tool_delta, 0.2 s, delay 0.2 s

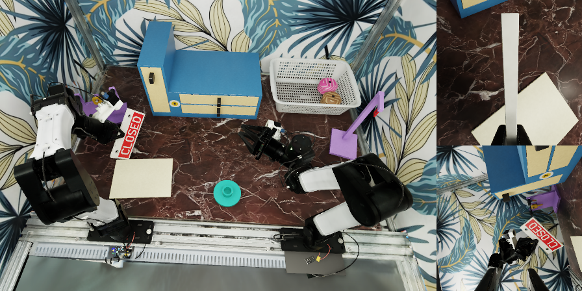R 95 660 455, -83 -5 56, -18 97 -18, 26. L -304 690 458, 47 81 34, 81 -25 -53, 7. Camera 848, 2 86 52, 100 -2 0

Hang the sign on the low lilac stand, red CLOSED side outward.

R500500500500500500499 L488461473509473540493
